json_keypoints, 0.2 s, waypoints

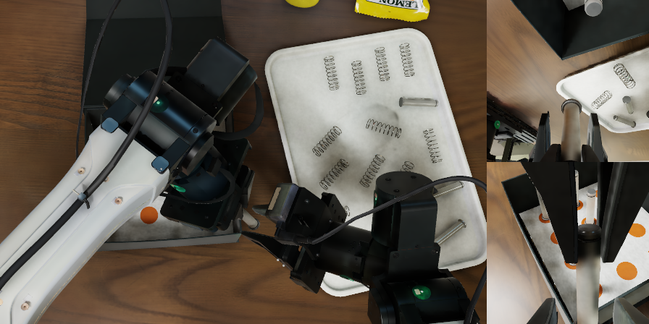R 267 -93 136, 33 80 -51, 92 -40 -3, 29. L 281 -66 165, -21 -45 -87, 92 -38 -2, 10. Camera 158 1 872, 24 -10 -96, 0 -99 11
{"right": {"points": [228.4, -189.0, 196.5, 244.8, -83.4, 136.5, 290.1, -102.9, 134.9]}, "left": {"points": [306.0, -12.0, 269.3, 295.0, -71.6, 164.7, 267.1, -60.0, 165.3]}}

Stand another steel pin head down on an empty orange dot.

{"right": {"points": [234.6, -250.2, 226.5, 241.6, -166.7, 137.1, 288.6, -182.2, 140.0]}, "left": {"points": [303.2, -7.0, 276.6, 292.2, -53.6, 166.1, 276.2, -41.7, 164.5]}}
